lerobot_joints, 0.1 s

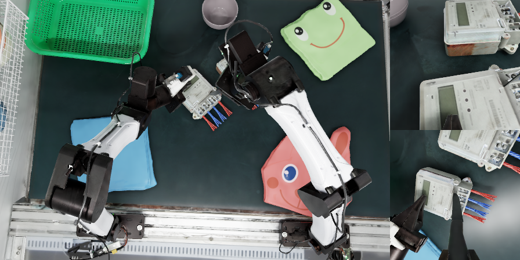R joints 34 127 135 -82 -4 67, 385 -18 202, 18 21 -96, -48 -83 -28, 18. L joints -16 112 56 15 31 26, 429 97 63, 49 -67 -56, -82 -58 -2, 0. Camera 175 59 940, 13 1 -99, 4 -100 0
{"right_j1.pos": 34.4, "right_j2.pos": 126.6, "right_j3.pos": 134.7, "right_j4.pos": -81.9, "right_j5.pos": -3.9, "right_j6.pos": 66.6, "right_grip.pos": 19, "left_j1.pos": -15.6, "left_j2.pos": 111.7, "left_j3.pos": 55.6, "left_j4.pos": 15.2, "left_j5.pos": 30.7, "left_j6.pos": 25.7, "left_grip.pos": 0}

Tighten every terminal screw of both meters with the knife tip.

{"right_j1.pos": 34.2, "right_j2.pos": 124.6, "right_j3.pos": 131.4, "right_j4.pos": -83.3, "right_j5.pos": -2.7, "right_j6.pos": 106.3, "right_grip.pos": 0, "left_j1.pos": -15.7, "left_j2.pos": 112.0, "left_j3.pos": 55.5, "left_j4.pos": 13.3, "left_j5.pos": 30.5, "left_j6.pos": 25.9, "left_grip.pos": 0}
